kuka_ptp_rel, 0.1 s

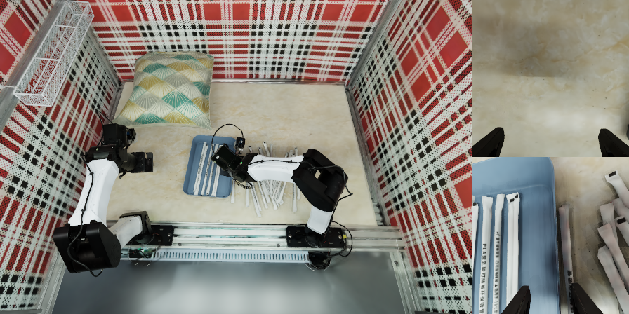R joints 58 101 57 -20 21 61, 261 -4 44, 52 16 -84, -9 -97 -24, 35. L joints 9 59 47 -57 2 3, 223 331 126, 35 2 -93, 8 -100 0, 86. Camera -186 -32 944, 48 1 -88, 1 -100 -1

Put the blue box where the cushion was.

R: PTP_REL {A1 0.02, A2 -0.10, A3 0.01, A4 -0.09, A5 0.01, A6 0.03}
R: GRIP(36.0)
L: GRIP(87.0)
